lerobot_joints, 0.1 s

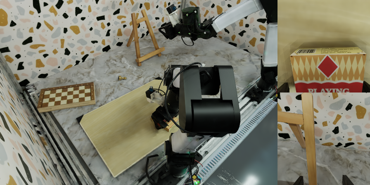R joints 27 107 64 27 26 -1, 509 -126 184, 97 1 -25, 5 -99 14, 50. L joints -41 72 34 -47 -9 -47, 159 200 24, 16 5 -99, 11 -99 -3, 89. Camera -136 583 637, 55 -46 -70, -64 -77 0
{"right_j1.pos": 27.0, "right_j2.pos": 107.3, "right_j3.pos": 64.2, "right_j4.pos": 27.0, "right_j5.pos": 25.6, "right_j6.pos": -1.5, "right_grip.pos": 52, "left_j1.pos": -40.7, "left_j2.pos": 71.6, "left_j3.pos": 33.9, "left_j4.pos": -46.9, "left_j5.pos": -8.6, "left_j6.pos": -46.8, "left_grip.pos": 94}

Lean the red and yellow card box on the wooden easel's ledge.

{"right_j1.pos": 20.4, "right_j2.pos": 102.4, "right_j3.pos": 62.6, "right_j4.pos": 14.9, "right_j5.pos": 21.1, "right_j6.pos": -3.7, "right_grip.pos": 53, "left_j1.pos": -39.9, "left_j2.pos": 72.5, "left_j3.pos": 33.9, "left_j4.pos": -44.4, "left_j5.pos": -8.1, "left_j6.pos": -46.5, "left_grip.pos": 95}
